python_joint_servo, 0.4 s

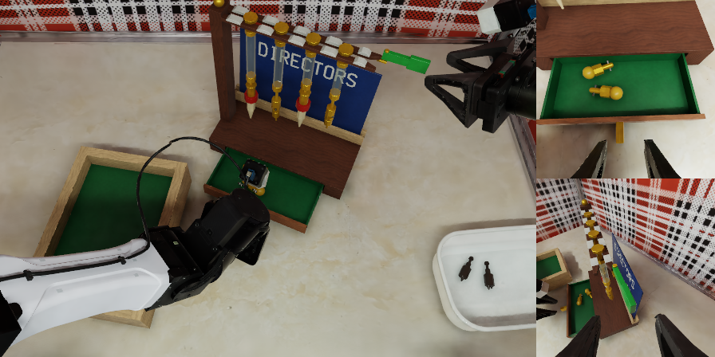R joints -11 80 74 -33 -52 -32, 385 -253 313, 64 66 -38, 71 -70 -2, 48. L joints -53 98 46 4 -19 -18, 293 5 67, 65 -31 -70, -45 -89 -2, 31. Camera -6 0 755, 47 -4 -88, -2 -100 3
right.servo_j([-0.200, 1.390, 1.293, -0.581, -0.903, -0.553])
right.gripper.move(0.048)
left.servo_j([-0.931, 1.706, 0.811, 0.068, -0.340, -0.314])
left.gripper.move(0.031)

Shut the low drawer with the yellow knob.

right.servo_j([-0.200, 1.390, 1.295, -0.581, -0.903, -0.553])
left.servo_j([-0.914, 1.762, 0.776, 0.124, -0.331, -0.344])
left.gripper.move(0.032)
